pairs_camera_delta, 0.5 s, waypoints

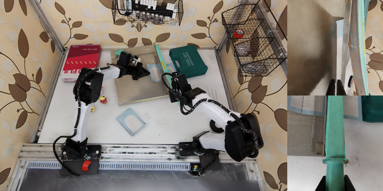R 177 -13 934, -5 -10 99, 97 -22 3, 22. L 27 -139 1052, 87 9 49, 46 -48 -74, 1. Camera 919, -2 -50 -87

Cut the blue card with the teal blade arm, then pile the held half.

R: position x=-1 y=+33 z=+53 rotation rx=+4.0 ry=-0.2 rz=-0.3 grip=-22 | L: position x=-2 y=+4 z=+11 rotation rx=-2.2 ry=-1.7 rz=-1.1 grip=-1
